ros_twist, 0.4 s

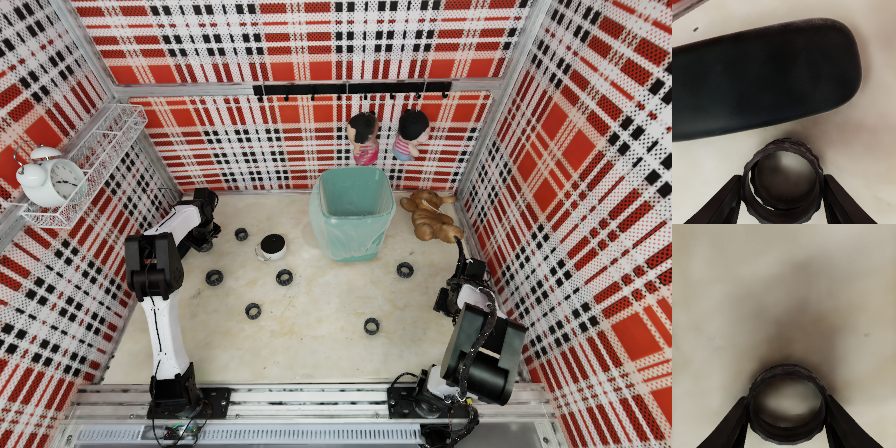R 243 -418 15, 25 -11 -96, -41 -91 0, 55. L 490 397 34, 18 38 -91, 88 -48 -3, 55. Camera -129 -86 890, 63 1 -78, 0 -100 -2

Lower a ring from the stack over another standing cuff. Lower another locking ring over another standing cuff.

right_twist: {linear: {x: -0.014, y: 0.060, z: 0.077}, angular: {x: 0.00, y: -0.02, z: 0.08}}
right_gripper: {position: 0.014}
left_twist: {linear: {x: 0.022, y: -0.063, z: 0.050}, angular: {x: 0.00, y: -0.02, z: -0.25}}
left_gripper: {position: 0.014}
